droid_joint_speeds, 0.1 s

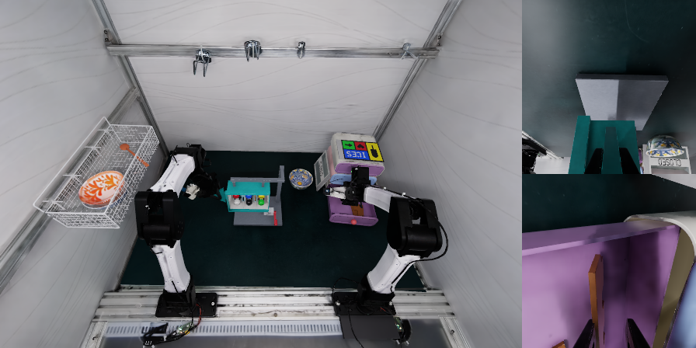R joints -4 104 60 -13 1 -88, 435 -340 56, 55 -6 -83, 83 -10 55, 25. L joints -3 111 97 -77 25 -91, 363 224 144, -2 -42 -91, 100 -1 -2, 10. Camera -125 64 865, 64 -2 -76, -1 -100 1

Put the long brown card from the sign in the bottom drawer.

[0.01, -0.41, -0.16, -0.26, 0.00, 0.01, 0.71, 0.00, 0.00, 0.00, 0.00, 0.00, 0.00, 1.00]
